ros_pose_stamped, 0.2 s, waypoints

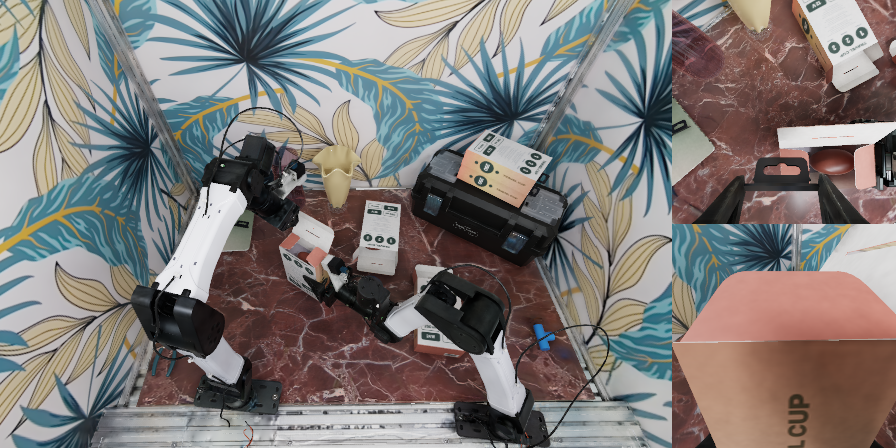R 293 158 116, 51 86 -2, 86 -51 -1, 56. L 346 227 272, 38 -23 -90, -53 -85 0, 51. Camera -135 55 883, 61 6 -79, 10 -100 0
right_pose: {position: {x: 0.2927, y: 0.1582, z: 0.1160}, orientation: {x: -0.624, y: -0.350, z: -0.607, w: 0.347}}
right_gripper: {position: 0.0560}
left_pose: {position: {x: 0.3464, y: 0.2268, z: 0.2721}, orientation: {x: 0.936, y: -0.268, z: 0.219, w: 0.062}}
left_gripper: {position: 0.0515}

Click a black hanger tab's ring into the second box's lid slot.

right_pose: {position: {x: 0.2925, y: 0.1584, z: 0.1161}, orientation: {x: -0.623, y: -0.350, z: -0.607, w: 0.346}}
right_gripper: {position: 0.0546}
left_pose: {position: {x: 0.3111, y: 0.1983, z: 0.2675}, orientation: {x: 0.962, y: -0.249, z: 0.105, w: 0.029}}
left_gripper: {position: 0.0409}
